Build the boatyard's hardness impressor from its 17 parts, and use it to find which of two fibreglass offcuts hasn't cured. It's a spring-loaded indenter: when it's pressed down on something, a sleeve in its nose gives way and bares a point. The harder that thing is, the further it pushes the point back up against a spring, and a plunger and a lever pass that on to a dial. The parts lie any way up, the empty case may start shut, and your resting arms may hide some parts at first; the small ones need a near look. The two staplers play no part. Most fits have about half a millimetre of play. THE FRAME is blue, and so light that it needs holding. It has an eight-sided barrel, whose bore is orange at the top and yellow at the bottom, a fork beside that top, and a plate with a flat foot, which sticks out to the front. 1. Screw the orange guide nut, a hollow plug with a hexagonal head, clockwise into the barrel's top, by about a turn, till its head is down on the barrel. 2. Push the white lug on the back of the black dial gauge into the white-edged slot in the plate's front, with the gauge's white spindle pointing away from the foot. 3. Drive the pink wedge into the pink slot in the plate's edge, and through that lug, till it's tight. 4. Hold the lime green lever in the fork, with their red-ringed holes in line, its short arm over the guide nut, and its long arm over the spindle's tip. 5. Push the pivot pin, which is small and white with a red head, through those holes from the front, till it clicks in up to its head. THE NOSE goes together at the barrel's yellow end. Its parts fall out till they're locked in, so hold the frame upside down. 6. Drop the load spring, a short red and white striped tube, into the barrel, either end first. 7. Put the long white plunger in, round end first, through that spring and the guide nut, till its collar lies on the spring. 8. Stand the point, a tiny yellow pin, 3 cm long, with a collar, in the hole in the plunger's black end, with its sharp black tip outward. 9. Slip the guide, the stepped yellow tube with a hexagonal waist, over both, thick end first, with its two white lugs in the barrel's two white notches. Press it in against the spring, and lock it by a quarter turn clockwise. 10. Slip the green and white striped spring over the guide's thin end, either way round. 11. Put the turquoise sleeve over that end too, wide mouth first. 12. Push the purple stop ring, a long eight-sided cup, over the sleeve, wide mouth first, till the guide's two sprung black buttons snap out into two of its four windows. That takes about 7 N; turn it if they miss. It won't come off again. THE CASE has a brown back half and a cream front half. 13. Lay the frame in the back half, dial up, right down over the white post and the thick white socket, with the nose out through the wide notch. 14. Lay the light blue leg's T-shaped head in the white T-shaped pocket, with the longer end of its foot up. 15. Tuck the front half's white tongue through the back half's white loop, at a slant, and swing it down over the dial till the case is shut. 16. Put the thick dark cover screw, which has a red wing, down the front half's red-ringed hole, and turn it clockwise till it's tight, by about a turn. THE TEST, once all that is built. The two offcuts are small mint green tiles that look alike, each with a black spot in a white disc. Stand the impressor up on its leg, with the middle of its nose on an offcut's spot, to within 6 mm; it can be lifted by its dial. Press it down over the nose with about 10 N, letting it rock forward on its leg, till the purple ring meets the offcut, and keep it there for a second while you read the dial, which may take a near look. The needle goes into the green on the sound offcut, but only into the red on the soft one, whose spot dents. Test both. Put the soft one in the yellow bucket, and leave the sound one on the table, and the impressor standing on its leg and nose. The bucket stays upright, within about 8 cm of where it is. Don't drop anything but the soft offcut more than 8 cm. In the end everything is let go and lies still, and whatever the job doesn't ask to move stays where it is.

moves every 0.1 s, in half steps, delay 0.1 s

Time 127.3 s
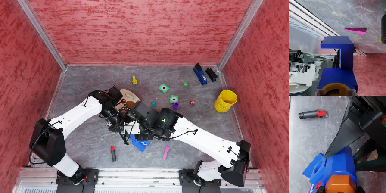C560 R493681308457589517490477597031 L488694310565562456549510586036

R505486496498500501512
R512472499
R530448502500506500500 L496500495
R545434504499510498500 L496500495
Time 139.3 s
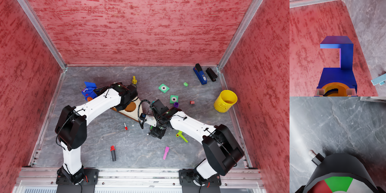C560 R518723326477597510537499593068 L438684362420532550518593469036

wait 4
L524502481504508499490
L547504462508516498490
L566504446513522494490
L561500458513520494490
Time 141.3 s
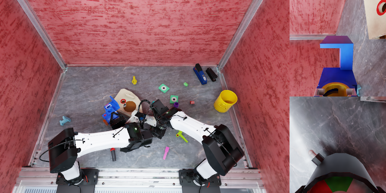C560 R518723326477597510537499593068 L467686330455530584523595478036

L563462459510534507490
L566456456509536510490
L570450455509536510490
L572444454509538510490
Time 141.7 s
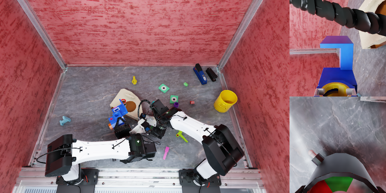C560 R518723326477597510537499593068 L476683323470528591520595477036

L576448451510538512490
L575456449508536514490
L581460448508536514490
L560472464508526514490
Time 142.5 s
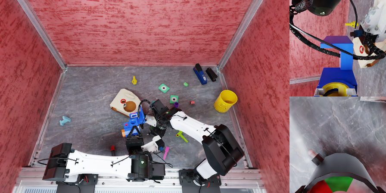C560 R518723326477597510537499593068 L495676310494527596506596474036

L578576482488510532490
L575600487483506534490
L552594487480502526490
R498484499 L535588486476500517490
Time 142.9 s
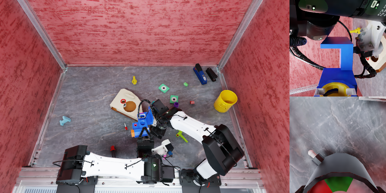C560 R518723327477597510538500592068 L504677309496521598491597479036

R498470499 L526586482474498510490
R517450508 L524584483473498506490
R534432517502498499490 L524584483474498503490
R529426523504498505490 L520580484474496505490
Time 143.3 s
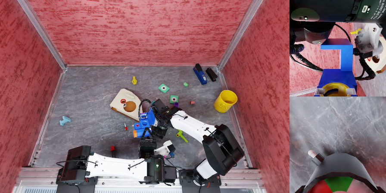C560 R521723325481598507539501592068 L506678309497520598489597480036

R538418537509496510490 L514578484474496510490
R545412548515498515490 L504574484473496514490
R551408556518498518490 L496572485471496516490
R554402551520496519490 L488572487470494519490
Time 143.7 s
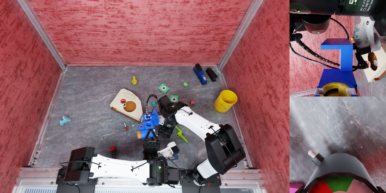C560 R531721325487599500538505593068 L511679308500517599495598483036

R561398553523502521490 L476574488465494524490
R565396554525506522490 L468576488463494529490
R565388552526508524490 L463582488460492534490
R560382551530506525490 L461588486456492535490
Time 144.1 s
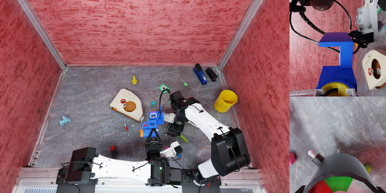C560 R544716327487599498537507592068 L513679308501516599499599484036

R551390533527498523490 L470560490470494527490
R528410496512494520490 L489502499493498506490
R508412483505494519490 L502468508507502494490
R489404491510496520490 L509460510512502490490
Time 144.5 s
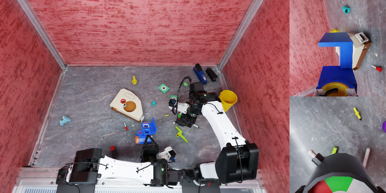C560 R553701335478597513543498590068 L507694306492537593482591462036

R469398492515498523490 L510460507513502488490
R455402490513500525490 L510460507513504488490
R445406489512500526490 L510464505513504488490
R435404485510502528490 L507472504512502490490
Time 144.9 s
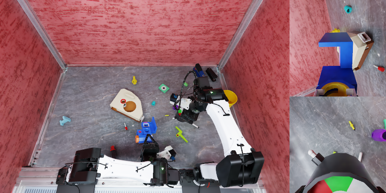C560 R550689335471594519542495590068 L507692306492536593483592464036

R434404481510502528490 L507486502509502493490
R438404480508504529490 L506498500
R439402476506504529490 L504504499
R438402472504504530490 L504506499
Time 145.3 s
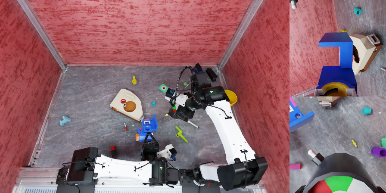C560 R541678335462589523543496590068 L508688307494532595486594468036

R439406468504502530490 L502506499
R429418468493502527490 L499506498
R420430469482504526490 L499506498
R433448476481504520490 L499506498
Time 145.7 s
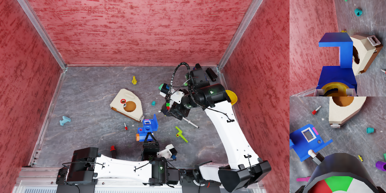C560 R531666332452585524543499590068 L508688307495531595487594468036

R438492487467506509490 L498506501
R443524496458508499490 L498506501
R437542499454506492490 L498506501
R439550499455506488490 L499506498
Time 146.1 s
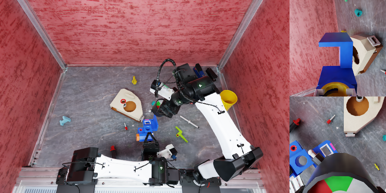C560 R520667332451587511545514588068 L508688307495531595487594468036

R462528492468506490490 L498506499
R470520490474506491490 L498506501
R476516488480506489490 L498506501
R473518491480504489490
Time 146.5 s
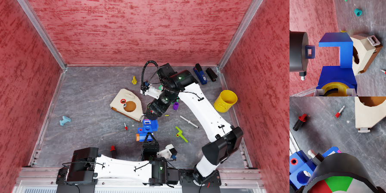C560 R512675332458590495548527584068 L508688307495531595487594468036

R479516491485504492490
R486514494488504493490
R490508493490504495490
R490506493490502495490
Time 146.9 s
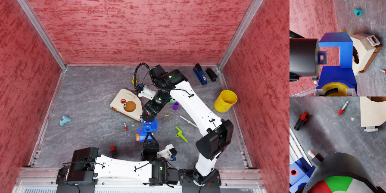C560 R508680331462592488550531581068 L508688307495531595487594468036

R490506495493502496490
R494504493
R498502492
R498506492
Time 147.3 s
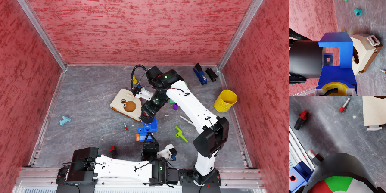C560 R507682331464592485552533579068 L508688307495531595487594468036

R499510490
R498502492
R498492494
R499486496
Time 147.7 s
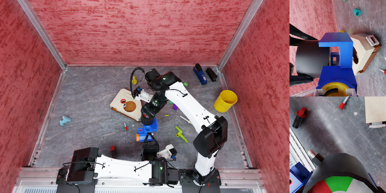C560 R507685330466593483553533578068 L508689307494532595487594468036

R501486496
R502486493
R502486493
R502484493
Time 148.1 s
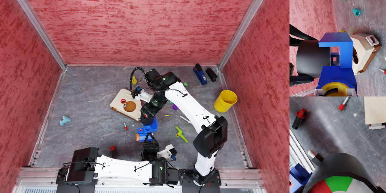C560 R507686330466592484553533578068 L508689307494532595486594468036

R501486496
R501488496
R499494498
hold
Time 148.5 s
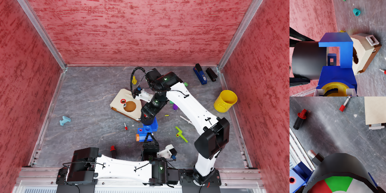C560 R507684330465592485552533579068 L508689307494532595486594468036

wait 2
R499502498499502498490
R503504497498504494490
R505508496498506492490
R508510498497506490490
R510510497497506490490
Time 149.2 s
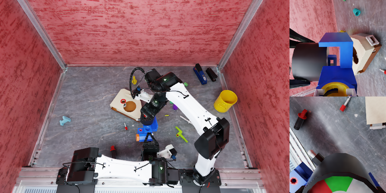C560 R506684329465593485553532578068 L508689307494532595486594468036

R510508497498504492490
R508508498498502494490
R508508500498502494490
R508508498
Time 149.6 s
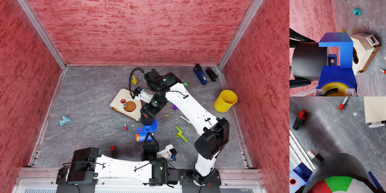C560 R507684329466593486555532577068 L508689307494532595486594468036

R508508498
R506506498
R506504498
R502504499
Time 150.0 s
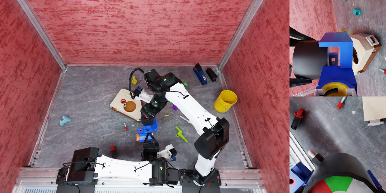C560 R507685329468593486556531577068 L508689307494532595486594468036

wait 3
R501504502
R503506503
R501508502
R498508501
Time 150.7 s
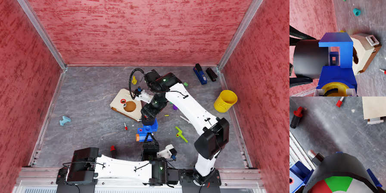C560 R508685329468594485556531577068 L508689307494532595486594468036

R496506501
R496506499
R498506499
R498504499
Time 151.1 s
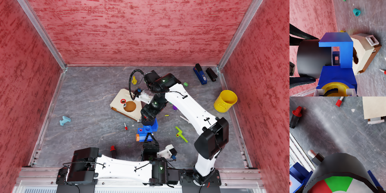C560 R507687329469594485556531577068 L508689307494532595486594468036

R499502498
R500500500
R500500500
hold
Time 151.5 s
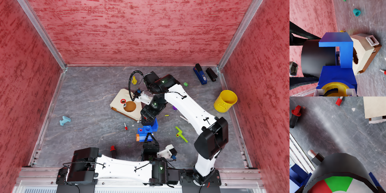C560 R507688328469594484556532576068 L508689307494532595487594468036

R500494500
R501494502
R501494502
R500494500
R500494500
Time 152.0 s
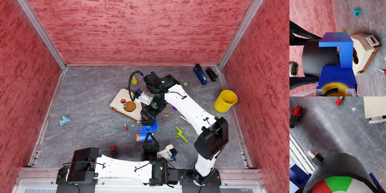C560 R507688328469594484557531576068 L508689307494532595487594468036

R498494501
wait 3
R498504499
R497510497
R497512497499500502490
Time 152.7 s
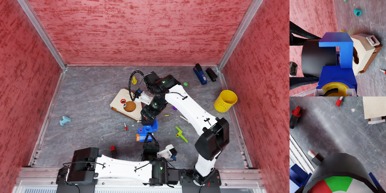C560 R507688328468594485556531577068 L508689307494531595486594468036

R497510497
R498506499
R498504499
hold
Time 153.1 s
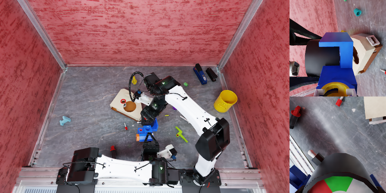C560 R507689328468594485556531577068 L508689307494531595486594468036

hold
hold
hold
R500502500500500500514 L500514492
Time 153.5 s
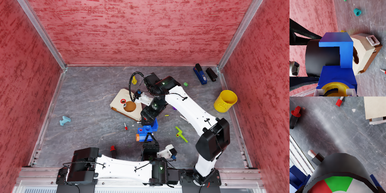C560 R507689328468594485556531577068 L508689307494531595486594468036

R500500500499500498513 L500528485
R507486504499500498512 L490542488501504498490
R513470509 L481552493501508496490
R527460507504492499500 L486540496500508494490
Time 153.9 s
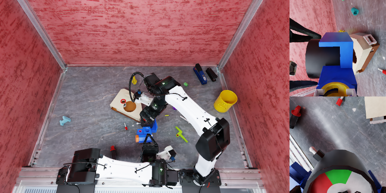C560 R507688328468593485556532576080 L506693306494531595483593468036

R537458504508482500500 L502504499500506485490
R550482494510468497500 L516480499500504479490
R554494487513458496500 L514478498499502482490
R555504482516450498500 L508484500501502487490
